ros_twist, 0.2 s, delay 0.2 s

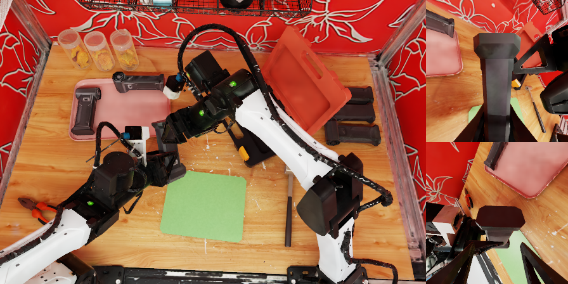R 320 73 184, -9 63 -77, 56 -61 -56, 73. L 289 95 128, 69 -57 -44, -28 -78 57, 30. Camera -2 -4 852, 41 -1 -91, 0 -100 2

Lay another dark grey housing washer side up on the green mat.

right_twist: {linear: {x: -0.008, y: 0.029, z: -0.034}, angular: {x: -0.03, y: 0.01, z: -0.02}}
right_gripper: {position: 0.074}
left_twist: {linear: {x: -0.002, y: 0.002, z: -0.006}, angular: {x: 0.00, y: 0.02, z: 0.00}}
left_gripper: {position: 0.000}
